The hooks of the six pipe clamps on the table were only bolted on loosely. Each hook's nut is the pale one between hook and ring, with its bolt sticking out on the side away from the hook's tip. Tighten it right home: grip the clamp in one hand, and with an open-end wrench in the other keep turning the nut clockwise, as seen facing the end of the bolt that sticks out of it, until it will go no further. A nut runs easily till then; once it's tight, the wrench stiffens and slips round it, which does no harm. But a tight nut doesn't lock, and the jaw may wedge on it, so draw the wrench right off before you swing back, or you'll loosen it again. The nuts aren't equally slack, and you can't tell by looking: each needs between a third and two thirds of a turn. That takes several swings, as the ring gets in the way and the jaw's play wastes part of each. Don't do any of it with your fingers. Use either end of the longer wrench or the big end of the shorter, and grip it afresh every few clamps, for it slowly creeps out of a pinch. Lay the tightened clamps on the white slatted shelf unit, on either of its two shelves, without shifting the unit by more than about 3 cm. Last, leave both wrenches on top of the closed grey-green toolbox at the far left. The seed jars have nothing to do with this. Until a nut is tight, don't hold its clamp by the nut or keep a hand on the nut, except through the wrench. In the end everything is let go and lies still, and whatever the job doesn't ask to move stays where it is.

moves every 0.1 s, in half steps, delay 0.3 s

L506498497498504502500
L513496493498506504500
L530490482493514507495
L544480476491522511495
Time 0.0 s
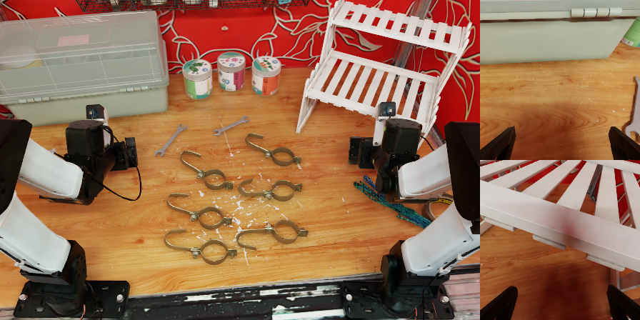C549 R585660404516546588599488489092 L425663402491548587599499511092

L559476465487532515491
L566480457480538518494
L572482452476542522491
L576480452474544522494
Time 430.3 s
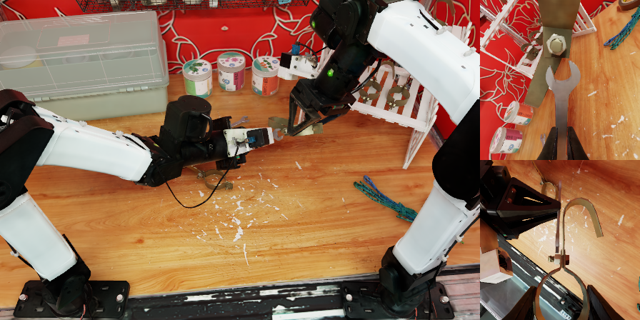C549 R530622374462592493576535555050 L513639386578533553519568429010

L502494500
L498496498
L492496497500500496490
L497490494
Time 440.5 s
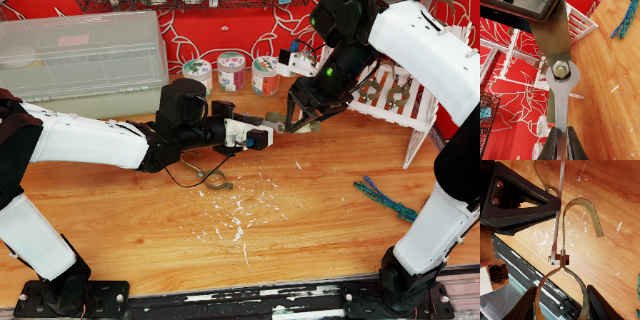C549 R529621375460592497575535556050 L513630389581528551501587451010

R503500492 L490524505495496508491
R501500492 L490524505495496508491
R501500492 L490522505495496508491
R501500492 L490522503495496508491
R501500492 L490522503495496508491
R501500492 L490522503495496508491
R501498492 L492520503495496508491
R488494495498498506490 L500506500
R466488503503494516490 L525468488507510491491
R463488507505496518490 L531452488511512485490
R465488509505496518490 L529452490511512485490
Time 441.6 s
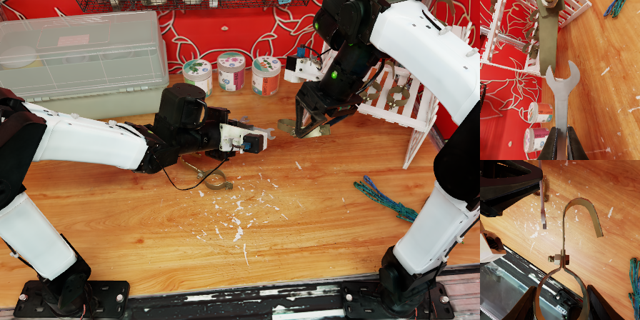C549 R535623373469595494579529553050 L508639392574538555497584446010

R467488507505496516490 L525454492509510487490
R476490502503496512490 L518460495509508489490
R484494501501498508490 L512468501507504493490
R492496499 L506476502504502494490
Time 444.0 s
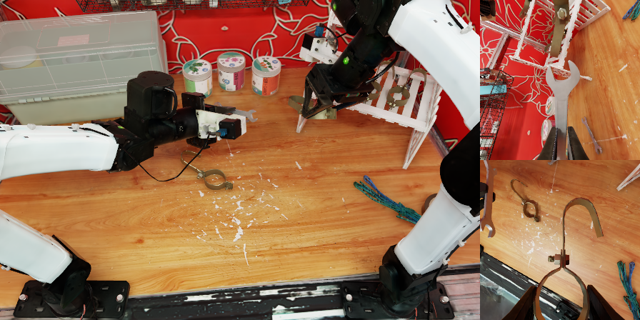C549 R539617381466593511586526544050 L498625392576527559507588452010

R555460561529534488490 L413532507482490501490
R555460561529534488490 L417538505480490500490
R557460561531534488490 L417538505480490500490
R559464561531536488490 L417538503478490498490
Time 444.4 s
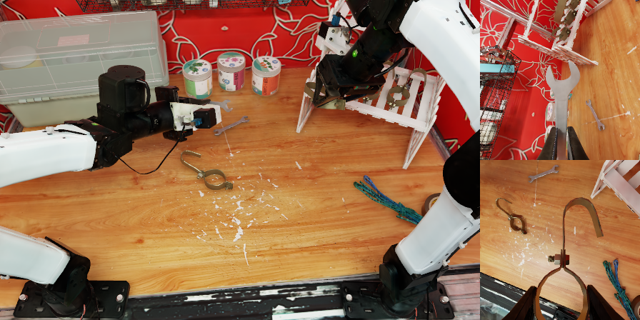C549 R545615387472593523592519533050 L484623395571526565512587452010

R559460559531536488490 L419538503480492498490
R559458561531538488490 L421536504480492498490
R561454563533538489490 L421534504480492498490
R561454563533536489490 L425530504480492496490
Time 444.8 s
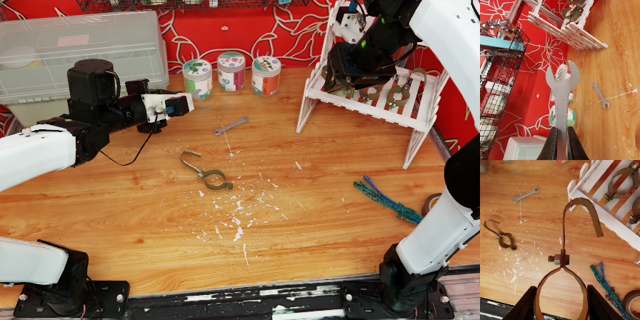C549 R551611393480592535597513522050 L470621399565526571519585451010

R569450570535542487490 L427520506484492497490
R576444576539546485490 L429510508486494495490
R584440583541550483490 L445506506488496495490
R587442587541552483490 L462510503488500495490
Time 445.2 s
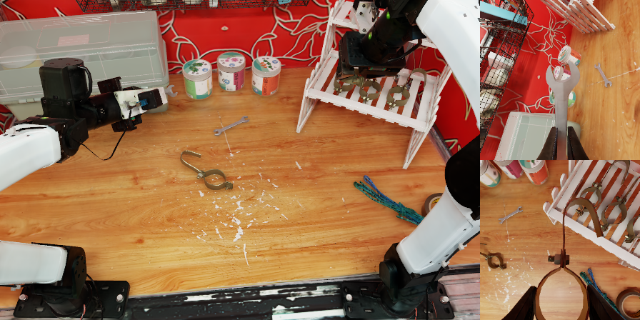C549 R557608399490588545599508508050 L455623402559530575525582448010

R587446593540550483490 L486522497488504497490
R586452597537550485490 L494526496488504497490
R584462603533542487490 L498528496488504499490
R580470605531538486490 L498528498488502499490
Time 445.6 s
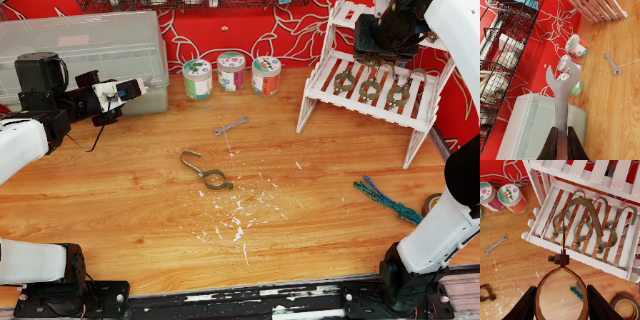C549 R566602407504581558599502489050 L446620404556529578529581449010

R565474588525528488490 L498526498488502499490
R559478589523524490490 L496526500490502499490
R559480593523520492490 L498522500492502497490
R559480591521520492490 L498514500
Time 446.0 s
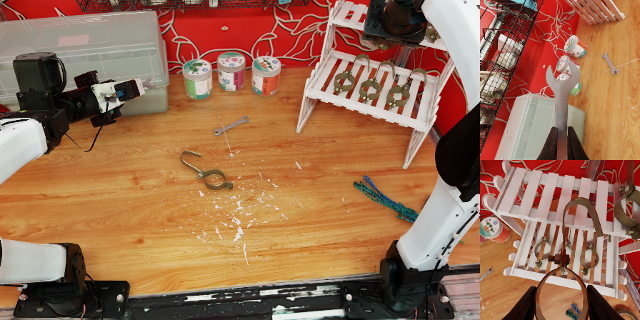C549 R575600419518575564596500473050 L446621403557530577529580448010

R561486593519520490490 L502506498
R559488591519518490490 L500504498
R555486585519516490490 L500504498
R554490575517516489490 L500504500
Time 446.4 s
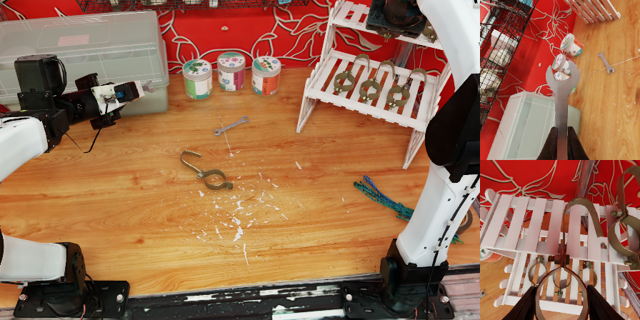C549 R581600430523572566594500467050 L446623403558532575529578445010

R549490564517514489490 L500504500
R546490556515512489490 L500506500
R540488545513512491490 L500504500
R537490537513510491490 L500504500
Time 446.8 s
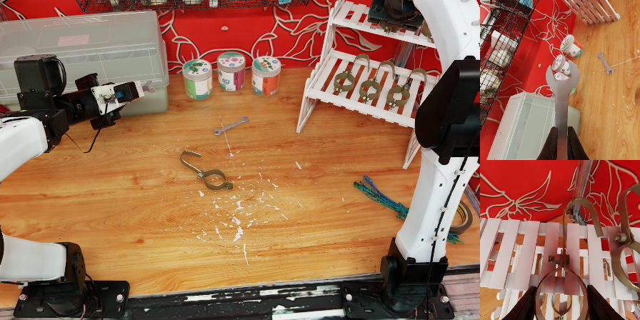C549 R585602439526570567593501463050 L446623403558531575529578445010

R534496531513510491490
R532500525511510491490
R530508523509510491490
R531508519509510491490
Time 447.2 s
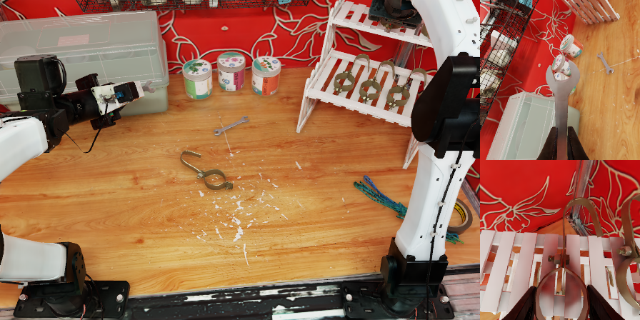C549 R587603444527568568592501462050 L446623403558532575529578445010

R531504517511510491490
R529502512509510491490
R528504506507508493490
R528504506505508492490
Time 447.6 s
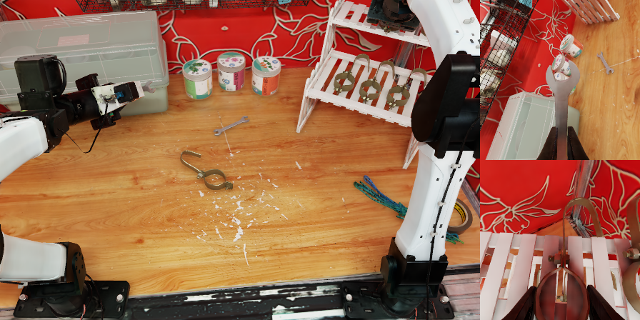C549 R587605446528567569592501461050 L446624403558532575529578445010

R526504504503508492490
R526504504501508492490
R528504504501508492490
R526504504501508492514
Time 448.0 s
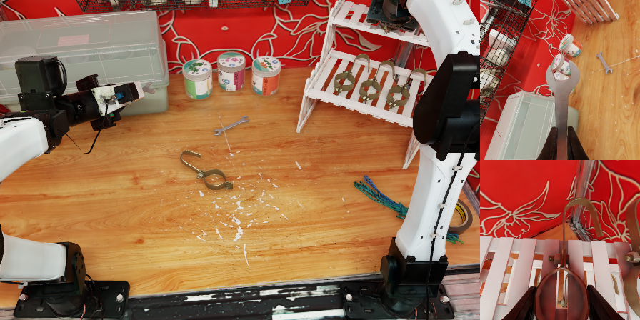C549 R588605447528565570592502461050 L446624403558532575529578444010

R526504504501508492512
R522504504500506494511
R512504505
R504504504
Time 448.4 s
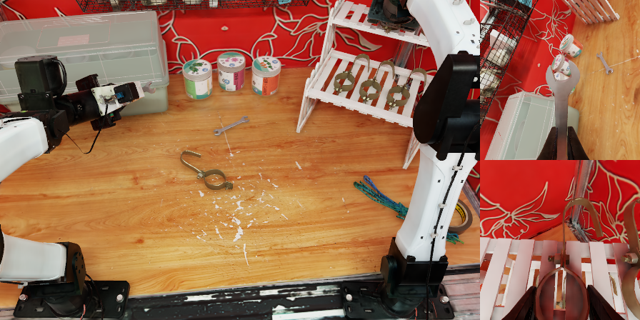C549 R588605447529565570592501461050 L446624403558532575529578444010

R500504504
R500504502
R498504502
R498504502
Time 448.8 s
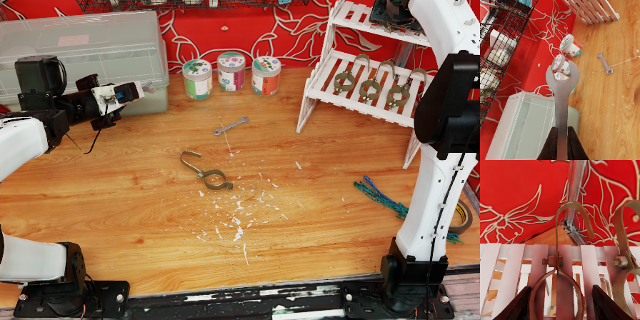C549 R591605447533564570591499458061 L446624403558532575529578445010

R498504502
R498504502
R498504502
R498504502
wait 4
R498494498
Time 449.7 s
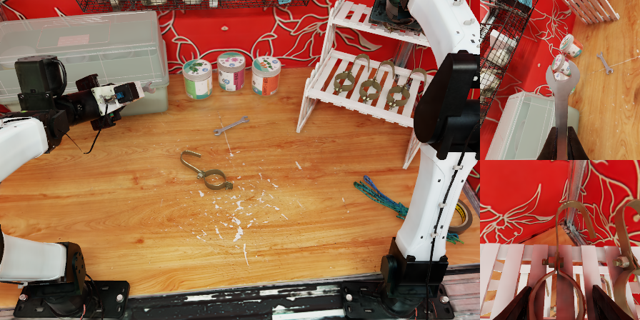C549 R591606447533564570591499458061 L446624403558532575529578445010

R496488496
R490478481
R483466466
R473460442
R463456415
R459454408
R461460407
R465474407506504500500
R462494405
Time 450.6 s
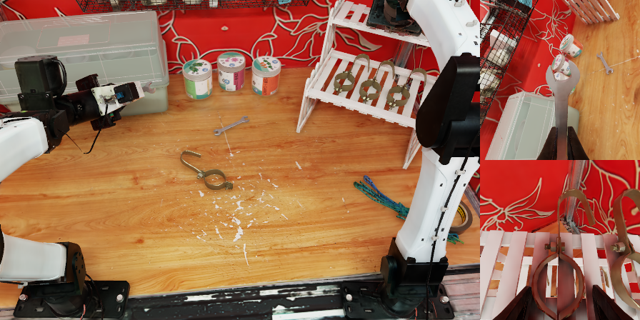C549 R588605441533565568591497459061 L446624403558532575529578445010

R471488433506504500500
R475488438508504503500
R477498434510506503500
R468514419508504503500
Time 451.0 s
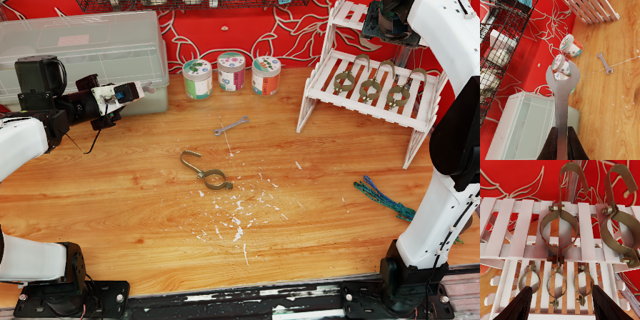C549 R581604428533566568591496460061 L446624403558532575529578445010

R475500440510504501500
R478496446512504501500
R480506444512506501500
R474526430508504503500
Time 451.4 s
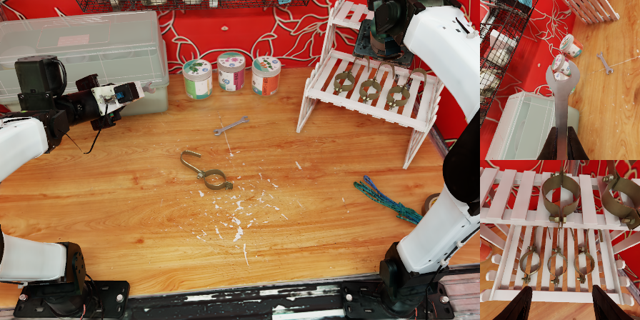C549 R577609418533567567591496460061 L446624403558532575529578445010

R479512442508504503500
R478508448510504503500
R472514448512502503500
R467528439508498503500
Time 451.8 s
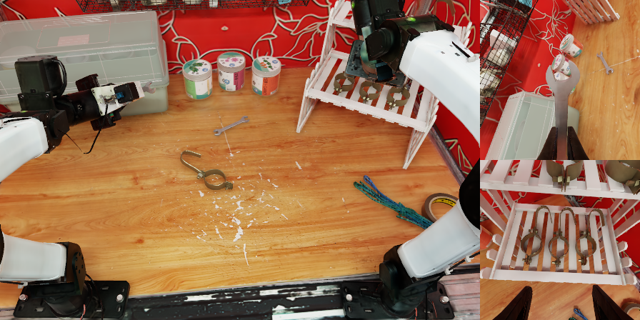C549 R572614409533566568592496460061 L446624403558532575529578445010

R458528444508492503500
R451524456510486503500
R456516468510486503500
R448516478508478503500
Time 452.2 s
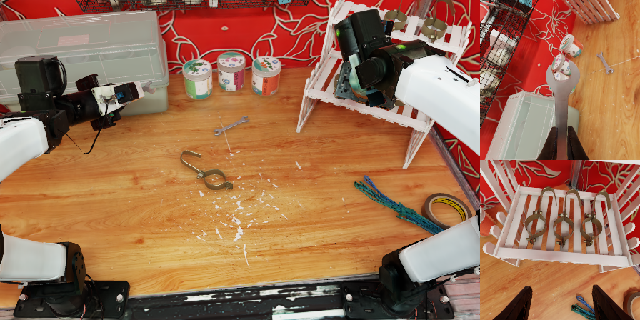C549 R567620401530566569593496463061 L446624403558532575529578445010

R439514485508472503500
R447510490508474503500
R437514489506466504500
R429516490506460504500
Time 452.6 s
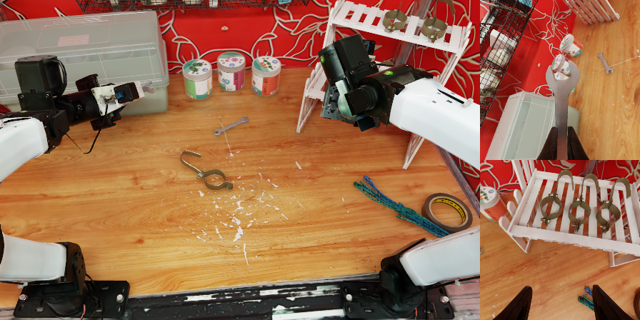C549 R559626396523565572596496473061 L446624403558532575529578445010

R433512488504464504500
R427516488504458504500
R421518489503454506500
R429518488502460506500
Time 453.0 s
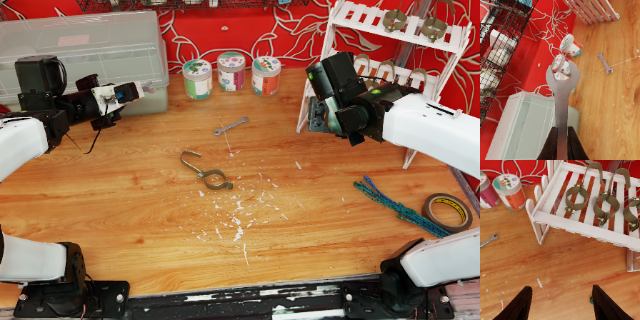C549 R550631394512565575599496487061 L446624403558532575529578445010

R435510491502464506505
R438506493503466506505
R439516491502466504500
R437522487500464502500
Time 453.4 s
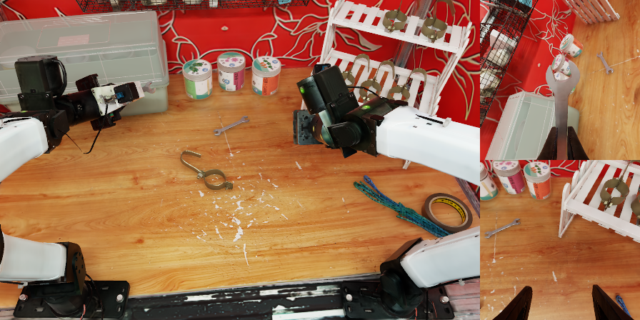C549 R541636393498565576600497505062 L446624403558532575529578445010

R437520489500464502500
R437518489502464504500
R437518487502464504500
R435516487502462504500
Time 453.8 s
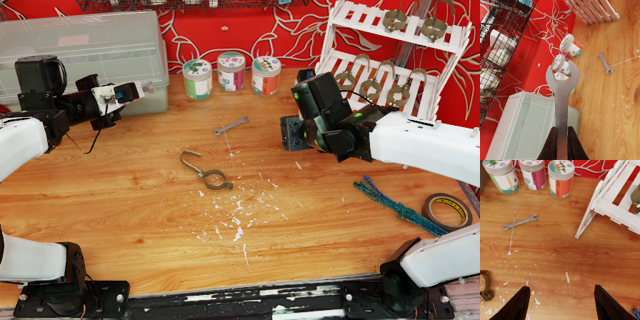C549 R533639392487565575598497519065 L446624403558532575529578445010

R435516487502462504500
R435514487502462504500
R435516485502462504500
R433516482502462504500
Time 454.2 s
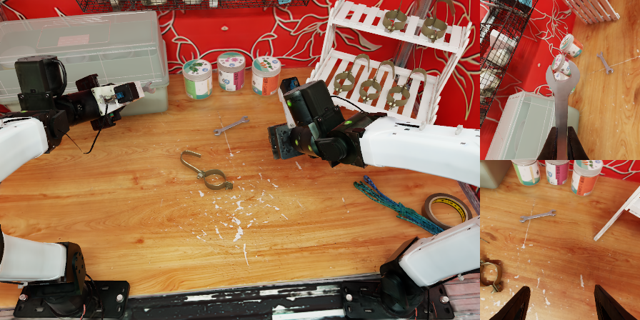C549 R527643392478566572595497532065 L446624403558532575529578445010

R421522482500456504500
R411528479500450504500
R423520482500456506500
R417516479501454508500
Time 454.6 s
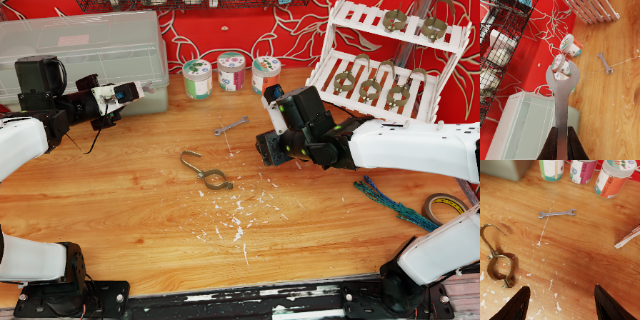C549 R518648391466566567588497547065 L446624403558532575529578445010

R409512481503450508505
R419508481503456508505
R415506481503456508500
R415494487505458510500
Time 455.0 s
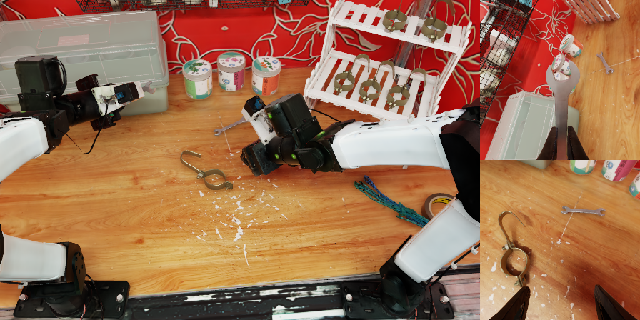C549 R509655389455568558578498563066 L446624403558532575529578445010

R413490489507458513500
R433486488505466510500
R443486487505470510500
R445484487503474510500
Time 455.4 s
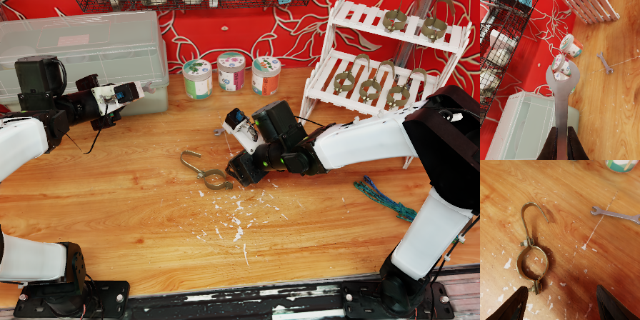C549 R500661387446570548565499576070 L446624403558532575529578445010

R445486489503474510500
R449488488501476508500
R455486488503478508500
R459484489503482508500
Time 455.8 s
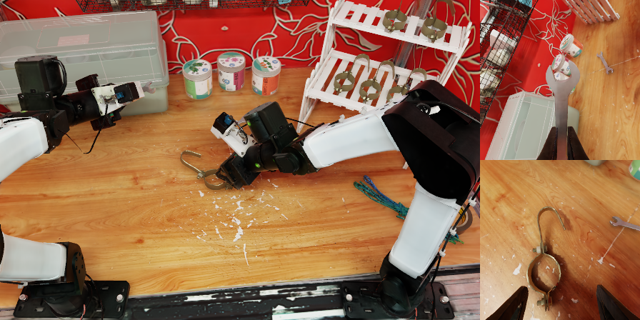C549 R494663387440569542557499582070 L446624403558532575529578445010

R461484487501482508500
R461486489501482508500
R461486489501482508500
R467484489502484506500
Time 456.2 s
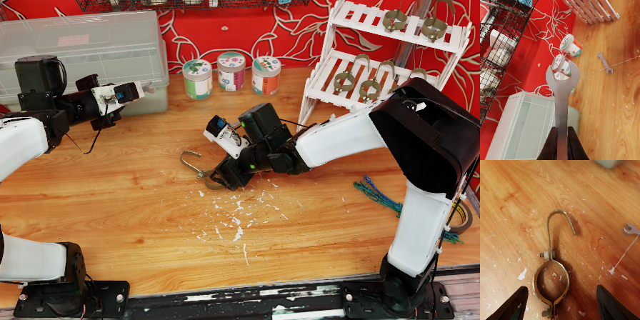C549 R491665386438568538551499586070 L446624403558532575529578445010

R471482488502486506500
R475480490502490506500
R479482490502490506500
R479482490500490506500
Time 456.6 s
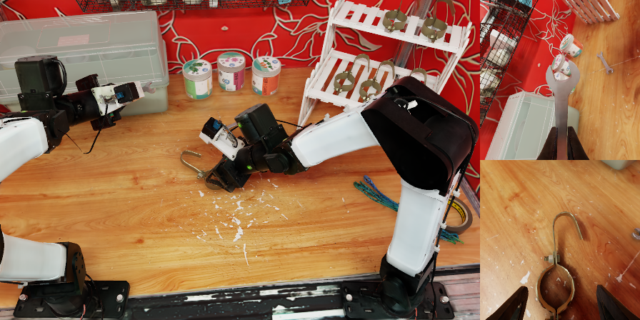C549 R489665386436568536548499588070 L446624403558532575529578445010

R479482490500492506500
R483484491500492506500
R489492491500494504500
R496496496
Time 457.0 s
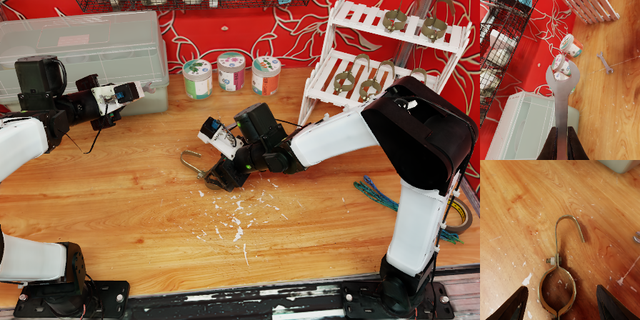C549 R487664386435567535546499589070 L446624403558532575529578445010

hold
hold
hold
hold
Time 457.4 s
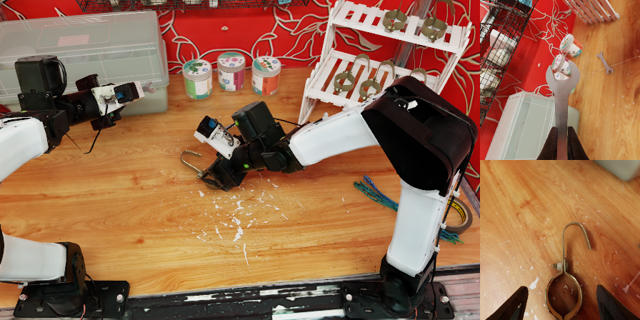C549 R486663384432566533544500590070 L446624403558532575529578445010

R502504502
R502510504
R502524504
R504540504
R506540502
R510544499
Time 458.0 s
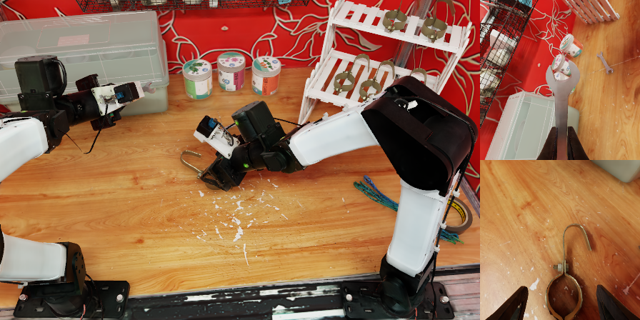C549 R485663385432565533543500590070 L446624403558532575529578445010

R512540499
R510540499
R512536497
R512532495
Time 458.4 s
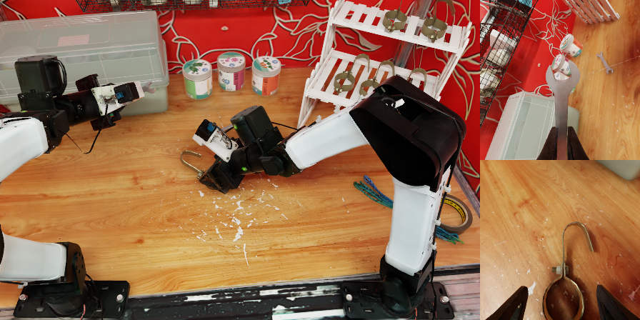C549 R484666385431565533543500590070 L446624403558532575529578445010

R512532497
R512536497
R512536495
R515534493
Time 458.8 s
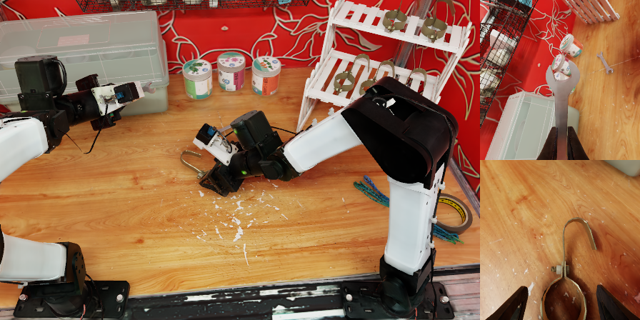C549 R484669385431564533543500590070 L446624403558532575529578445010

R514530495
R514528495
R512526495
R515524493
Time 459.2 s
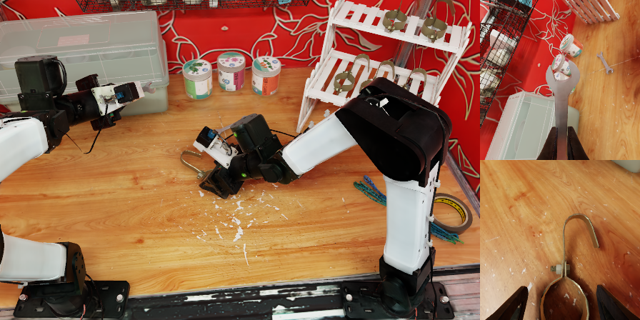C549 R484671385431564533543500590070 L446624403558532575529578445010

R514522495
R514522495496502496500
R514524495496502496500
R513522493
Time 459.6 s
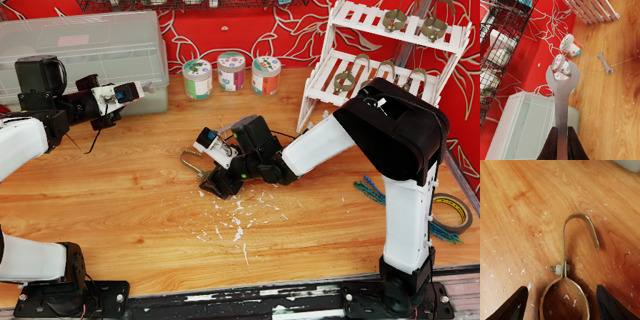C549 R484672386431564533543500590070 L446624403558532575529578445010

R508514497
R504504500
R502498504
hold
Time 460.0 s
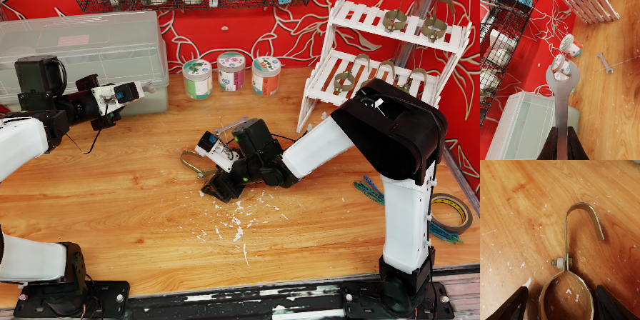C549 R485674384432566532543500590070 L446624403558532575529578445010

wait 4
R500498500500500500460
R500498500500500500460
R500500500500500500460
R500500500500500498460
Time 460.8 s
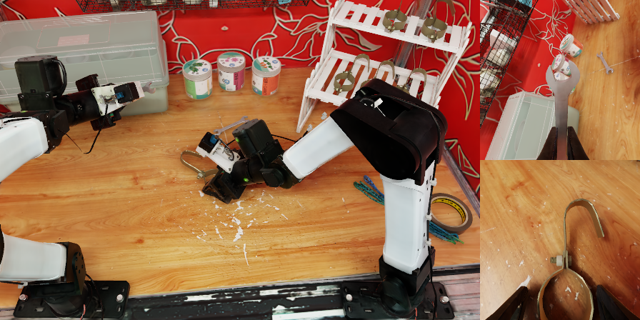C549 R485675384432566532543500590070 L446624403558532575529578445010

R500500500500500500460
R500500500500500500460
R500492500
R500486500
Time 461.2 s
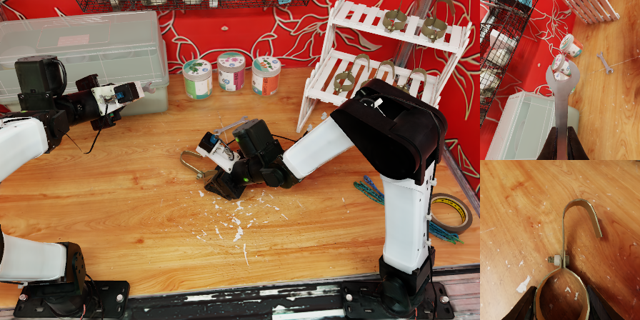C549 R486675385432566532543500590050 L446624403558532575529578445010

R504466498498500498490 L510502495
R508446499496502498490 L521504492498502500490
R518420495492504495490 L540506483498504500490
R524398498490506497490 L556504475498506500490
R522404500492506499490 L550502476
R531412494486510497490 L554500476500504498490
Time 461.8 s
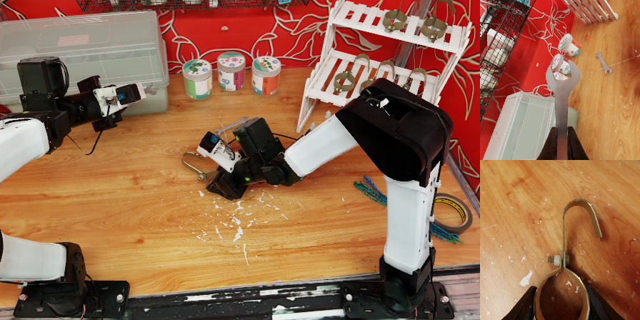C549 R487673383434568531543502590050 L447625403558533574529577443010

R539426485478510494490 L560502477500504498490
R546426480475510492490 L568504473500506498490
R552420480473512492490 L575502472502506496490
R554418476471512492490 L570498474502504496490
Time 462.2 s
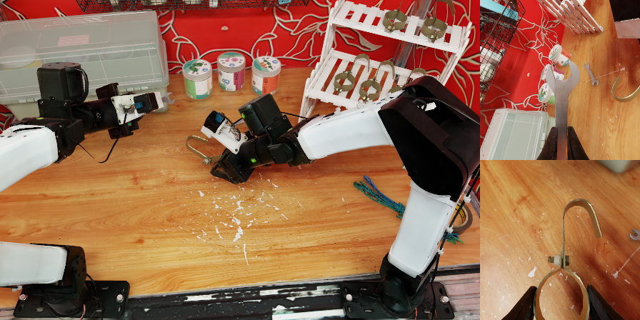C549 R491660384436570531547503588050 L457627398563535570525576440010

R557426471469512491490 L570496476502502496490
R561434465467512491490 L570494478502502496490
R563438463465512491490 L570496480502500494490
R563440461465512491490 L570500482502500494490
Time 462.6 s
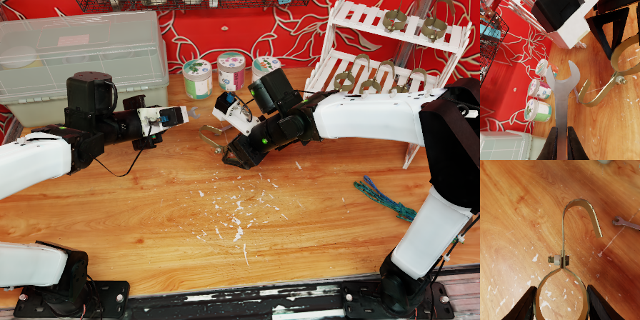C549 R498649384442576528553510584050 L471631392568537563520574436010

R563436461465514491490 L572506482500500496490
R566434457465514491490 L572506484500500496490
R564436457467512491490 L569502486500500494490
R568434453465512489490 L567496493501498492490
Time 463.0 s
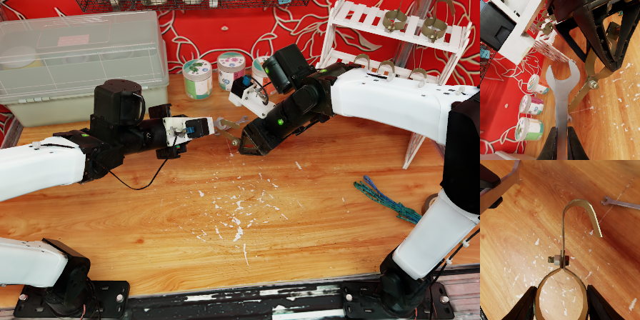C549 R508642383448583520560519577050 L485632386572537559516574434010

R568434451463512489490 L564490501503498490490
R562440453465512491490 L558482507503496488490
R554454452467510491490 L551470518505494486490
R546468454467508491490 L544462524505494484490
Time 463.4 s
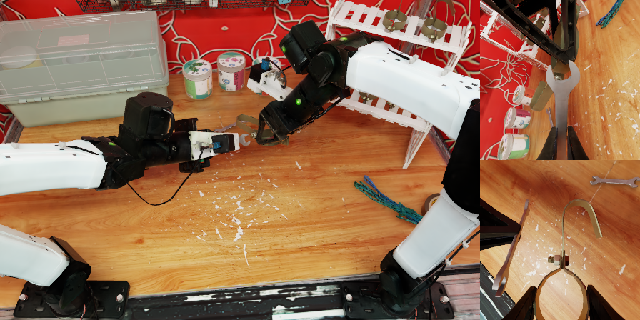C549 R517633381454588513568525569050 L496637381574541554511571430010

R538476457468506493490 L540462525505494484490
R529476464474504494490 L534466523505494486490
R519482467480502496490 L527468518505496486490
R512484471484500499490 L525468518505496486490
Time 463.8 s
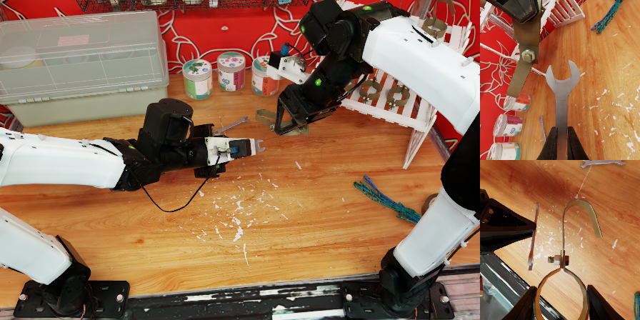C549 R525625379459591506574529561050 L503640380574542553512569428010

R510486475486500501490 L524468520505496488490
R512484479488500501490 L528468520505496488490
R510482481490500501490 L528468520505496488490
R506482480490498501490 L525468518505496488490
